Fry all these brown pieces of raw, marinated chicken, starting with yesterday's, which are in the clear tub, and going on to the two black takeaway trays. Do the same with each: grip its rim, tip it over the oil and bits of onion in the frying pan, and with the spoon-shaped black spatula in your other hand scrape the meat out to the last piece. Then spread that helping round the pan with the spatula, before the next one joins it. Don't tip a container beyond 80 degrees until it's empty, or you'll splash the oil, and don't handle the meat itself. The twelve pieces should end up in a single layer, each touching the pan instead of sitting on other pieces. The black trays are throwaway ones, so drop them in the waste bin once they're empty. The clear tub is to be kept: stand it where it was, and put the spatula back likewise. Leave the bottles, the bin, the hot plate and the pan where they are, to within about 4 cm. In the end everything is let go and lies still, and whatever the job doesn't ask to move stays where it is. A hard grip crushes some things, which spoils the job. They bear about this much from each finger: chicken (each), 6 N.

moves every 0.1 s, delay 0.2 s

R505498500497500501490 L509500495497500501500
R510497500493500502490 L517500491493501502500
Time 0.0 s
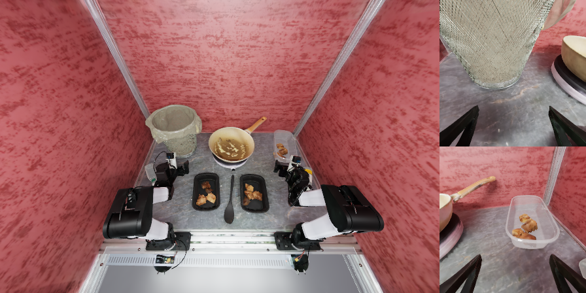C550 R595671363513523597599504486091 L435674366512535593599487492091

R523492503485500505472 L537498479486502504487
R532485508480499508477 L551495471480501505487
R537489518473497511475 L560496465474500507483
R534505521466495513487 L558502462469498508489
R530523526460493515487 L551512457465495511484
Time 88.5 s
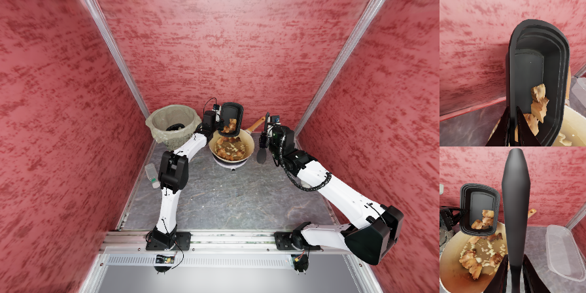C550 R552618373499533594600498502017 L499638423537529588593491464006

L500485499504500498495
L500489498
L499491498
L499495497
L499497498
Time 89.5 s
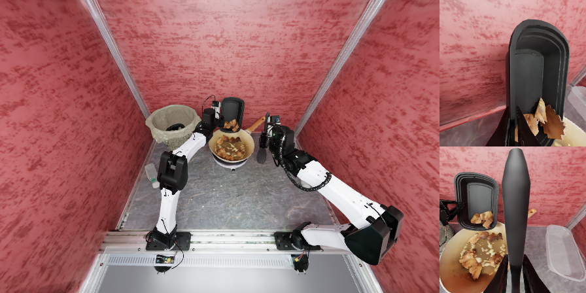C550 R552618373499533594600498502017 L499631423539522590592490463006

L500507500
L500507500
L500507500
L500506500
L500505500
L500503500
L500503500
L500502500
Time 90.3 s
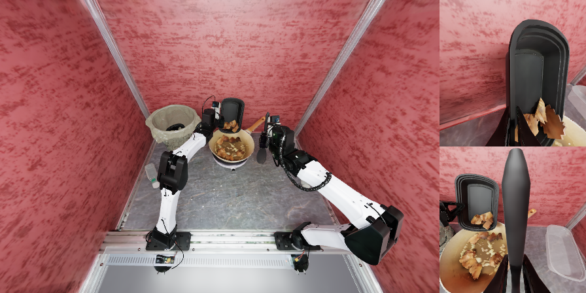C550 R552618373499533594600498502017 L499632423538523589592490463006

L500502500
R495493508504500502490 L500506499502500501495
R490487515508499504490 L501510498504501501495
R479472533518498508490 L501511497506502500495
R471459547526497511490 L502504497510502499495
R464443557533496514490 L503494497513503498495
R461428559538495517490 L503488498515503497495
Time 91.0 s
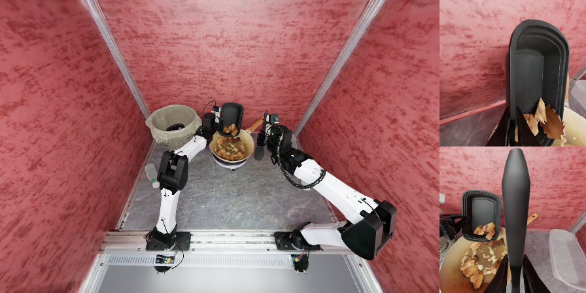C550 R546617383497522598600503502017 L499643422538525589592492462006

R461424559539494517490 L504484498515503497495
R464427559537495516490 L504483498514503497495
R470446562529495512490 L503483499512503497495
R474465564522496509490 L503485499510503498495
R483483555514496505490 L503487499508502498495
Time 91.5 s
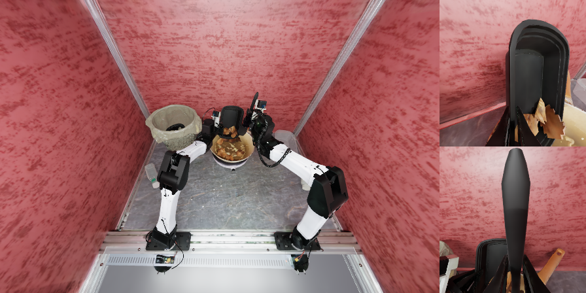C550 R532601407494487599598517509017 L499643421540516590592494460006

R491494545508497502490 L502489500506502498495
R496500532504497500490 L501491500504501499495
R497498524503497500490 L501492500504501499495
R496509511501497500490 L501493500503501499495
R494521501499497499490 L501493500503501499495
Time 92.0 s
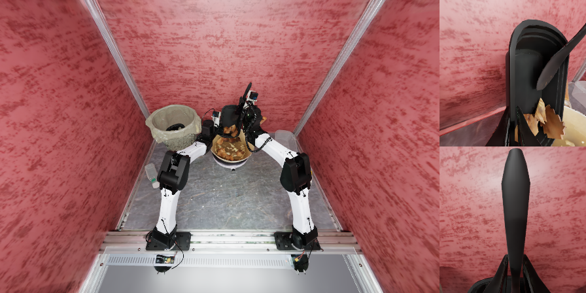C550 R528600425494474596597521511017 L499642421541512590591495459006

R492531494498497499490 L501496500
R491535490498497499490 L501497500
R493526486 L503497499
R495514483503499501490 L502496500
R498507483504499501490 L502496500
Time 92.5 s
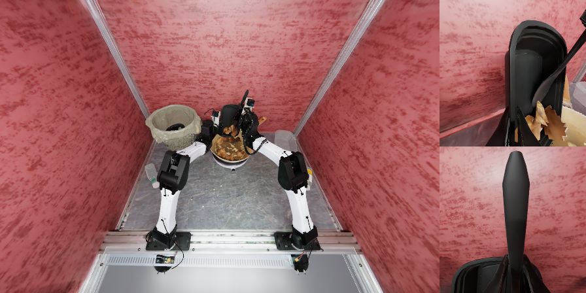C550 R526616425492480598597519512017 L499641421541510590591497459006

R499502483505500501490 L501496500
R498502485504500501490 L501497500
R495507487 L500497501
R496503482496498498490 L499497501
R498501477490497497490 L499497501
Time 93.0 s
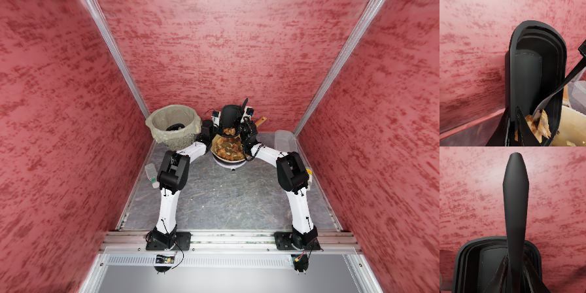C550 R527621420494473596597521512017 L499641421543510590590497457006

R499498471485496496490 L499497501
R498497468483495495490 L498497502
R508488467481495495490 L498498502
R519478468480495495490 L498503502
R531480457478497494490 L499510501496499503495
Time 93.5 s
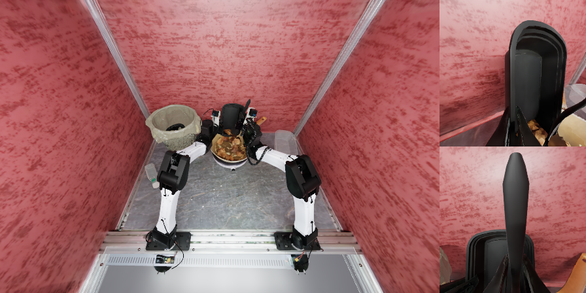C550 R529618410491484598598519512017 L500637421543505590590494457006

R538487445477500492490 L499515500495500504495
R541508435474503488490 L500516500495500504495
R538525432471504486490 L500516500494500504495
R533536439471504485490 L500515500495500504495
R530538446473505485490 L500512500496500503495
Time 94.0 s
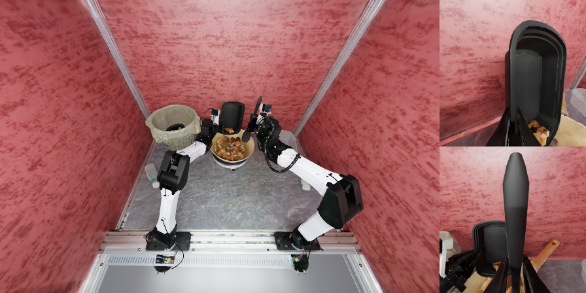C550 R542608389492507599599513508017 L499637421543504590590494458006

R522533460478504488490 L500507500
R515528470483503490490 L500504500
R509522482488501493490
R505517488492500495490
R503510492494500497490
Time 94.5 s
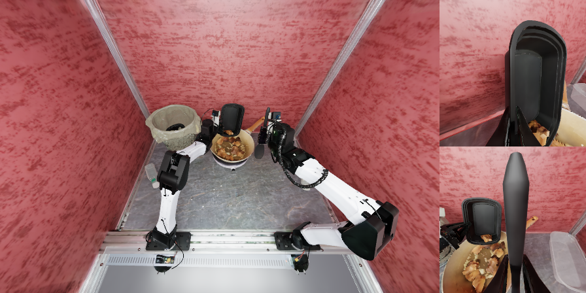C550 R551615376499528596600502501017 L499640421542509590591495458006

R502505493496500498490
R502502494
R502500494
R501498495
R501497496
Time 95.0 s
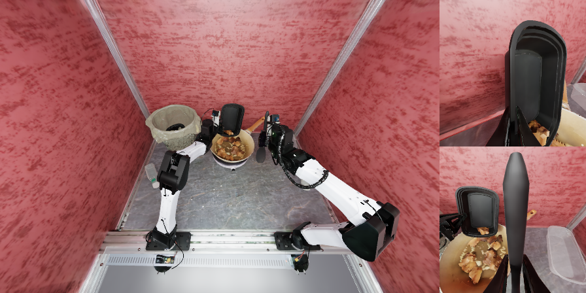C550 R552619374499533594600499501017 L499640421542509590591495458006

R500498498
hold
hold
hold
hold
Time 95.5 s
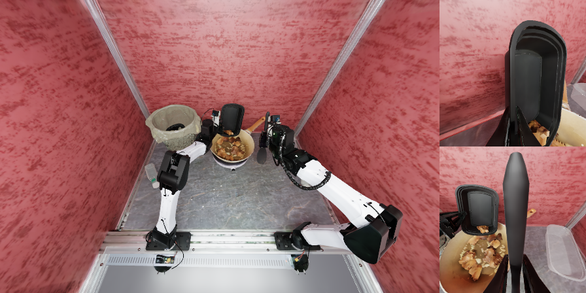C550 R552618373499533594600499501017 L499640421542509590591495458006

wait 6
R495496506504499502490 L497500500
R490493511507499503490 L494500501
R478487525516497507490 L492500501
R467484538522495510490 L489500501
R460483547527494512490 L488501501
R457482549529493514490 L487501501
R456475548532493515490 L489500500
R456465547534492516490 L491499499
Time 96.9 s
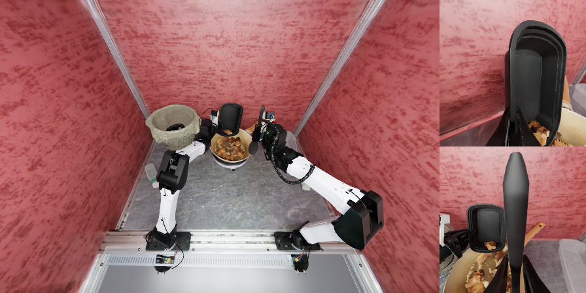C550 R542615386494512599600508505017 L497640422542509590591495459006

R457459550533492516490 L493498498
R460458550530493514490 L495497498
R464469552523494511490 L496496498
R468484554516495507490 L496496498
R475498547509496503490 L496495498
